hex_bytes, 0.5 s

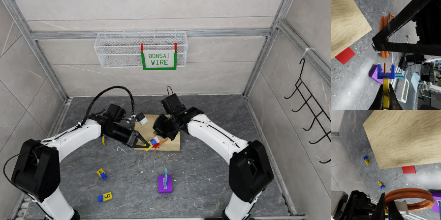R -45 693 471, -55 79 27, 72 61 -33, 7. L -90 709 413, 84 53 -13, 40 -76 -51, 7. Camera 885, -1 76 65, 100 1 0

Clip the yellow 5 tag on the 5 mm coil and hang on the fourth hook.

7877D58238027DD7D2FFF7EF7F68068037F77F7FFF
